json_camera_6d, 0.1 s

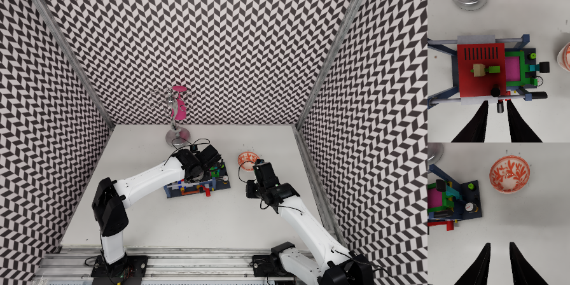R 164 189 819, -13 13 98, 99 7 12, 32. L -68 141 836, -3 25 97, 99 -13 6, 30. Camera 880, -1 -63 -77
{"right": {"position": [0.164, 0.189, 0.819], "rotation": [0.053, -0.989, 0.138, 0.990, 0.070, 0.122], "gripper": 0.032}, "left": {"position": [-0.068, 0.141, 0.836], "rotation": [-0.142, -0.959, 0.246, 0.989, -0.130, 0.065], "gripper": 0.030}}

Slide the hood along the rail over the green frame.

{"right": {"position": [0.169, 0.169, 0.814], "rotation": [-0.030, -1.000, -0.001, 0.992, -0.030, 0.125], "gripper": 0.033}, "left": {"position": [-0.072, 0.133, 0.836], "rotation": [-0.160, -0.969, 0.188, 0.985, -0.143, 0.100], "gripper": 0.029}}
